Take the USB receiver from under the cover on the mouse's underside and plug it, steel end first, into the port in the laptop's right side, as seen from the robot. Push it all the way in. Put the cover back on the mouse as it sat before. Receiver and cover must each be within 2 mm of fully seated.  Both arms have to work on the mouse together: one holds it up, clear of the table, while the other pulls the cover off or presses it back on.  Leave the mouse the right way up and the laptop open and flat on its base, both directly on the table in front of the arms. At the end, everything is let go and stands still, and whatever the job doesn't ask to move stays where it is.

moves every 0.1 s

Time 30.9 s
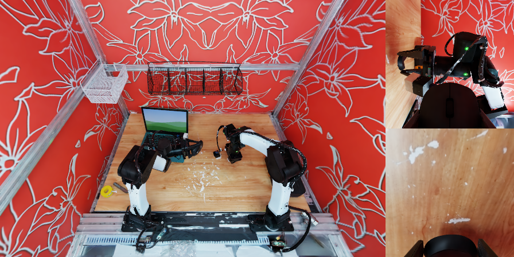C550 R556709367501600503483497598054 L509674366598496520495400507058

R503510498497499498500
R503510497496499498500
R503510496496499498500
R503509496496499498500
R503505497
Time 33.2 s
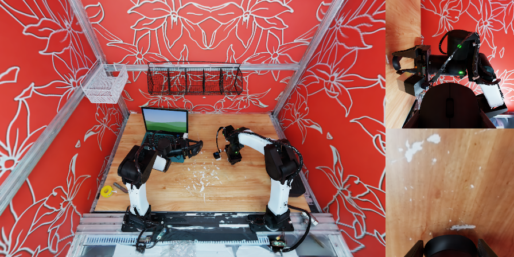C550 R557713367503600499482501598054 L509674366598496520495400507058

R500514499
R501515498
R501515497
R500515498
R500515499
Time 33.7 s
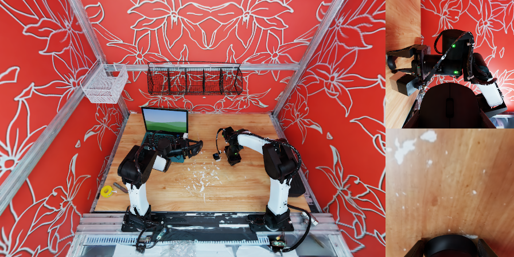C550 R557716367503600499482501598054 L509674366598496520495400507058

R500512499
R500500500
hold
R500499501
R500499501
R500500500500500500514
R500500500500500500511
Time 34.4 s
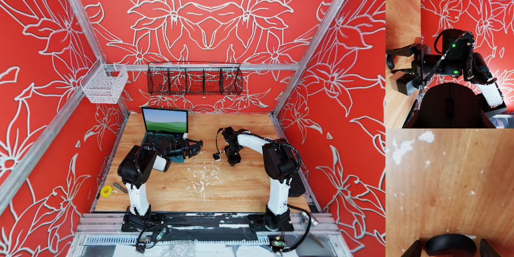C550 R557716367503600500482501598062 L509674366598496520495400507058

R500501499500500500506
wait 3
R500494499
R500487499
R499474499501500501500
R498462501502499502500
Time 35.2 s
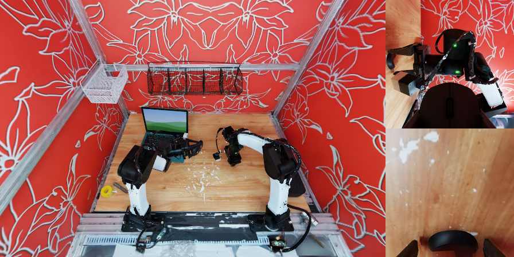C550 R557714367503600498482502598065 L509674366598496520495400507058

R493458501510496507500
R488457500517493512500
R483461498524490518500
R476467500528488522500
R471472505531486524500
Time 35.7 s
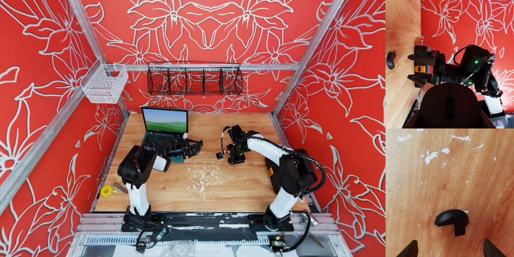C550 R556702364490598517476481595065 L509674366598496520495400507058

R466471509533485526500
R462468513535484528500
R460464514537484529500
R459460514538483529500
R459457514539483529500
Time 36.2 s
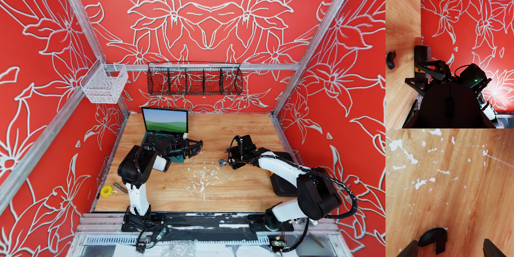C550 R549699363462581544473445579065 L509674366598496520495400507058

R459453513540483529500
R460450512541483530500
R460446510542482530500
R461441508543482531500
R462439507542483530500
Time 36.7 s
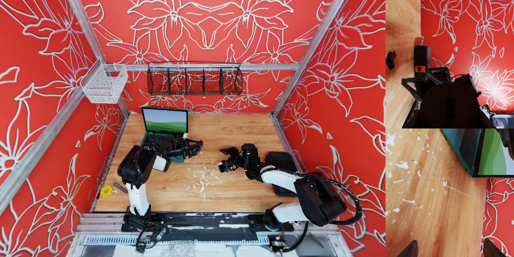C550 R539693365435547559482414548065 L509674366598496520495400507058

R464441504541483529500
R464442502533486524500
R464442501527489520500
R465443501521493515500
R467449504515496512500
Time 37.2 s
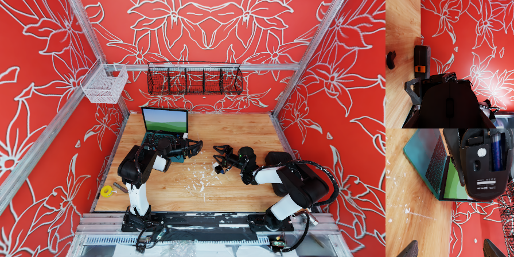C550 R527684366421519558494403523065 L509674366598496520495400507058

R473458505511498509500
R480467506508500507500
R489477504505501506500
R494482503504501505500
R496484501503501505500
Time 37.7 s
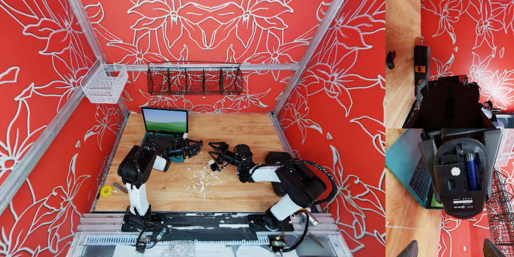C550 R521678367419513558497402518065 L509674366598496520495400507058

R496484501504500505500
R496484501504500505500
R495484500504500505500
R496484500504500504500
R497486501504500504500
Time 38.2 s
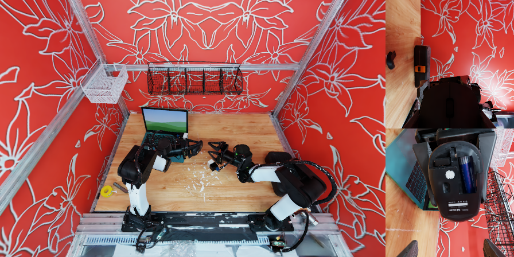C550 R520676367419511558499401517065 L509674366598496520495400507058

R499490501503500503500
R500493500
R500497500
hold
hold
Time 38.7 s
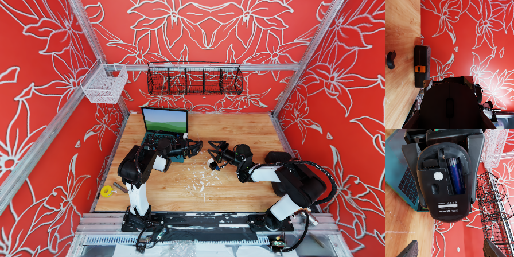C550 R520674368419508558501401515065 L509674366598496520495400507058

hold
hold
R497502496500503498460
R493502491501507498460
R487504482503513496474
R485505477504519494495
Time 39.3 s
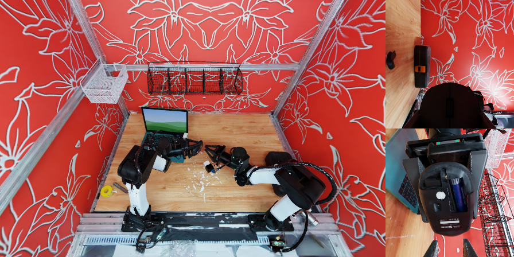C550 R515674363421508561500401514023 L509674366598496520495400507058

R488506476506524493500
R494506482506526493500
R504506493505525494500
R507506499505523495500
R507507501504520495500
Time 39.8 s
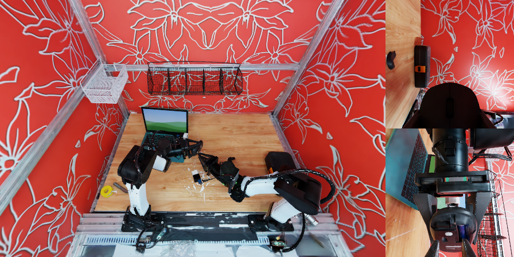C550 R507675354436508577497400508022 L509674366598496520495400507058

R503507499504517495500
R500503498503513496500
R502499502503510498500
R501498505503507498500
R499501505502505498500
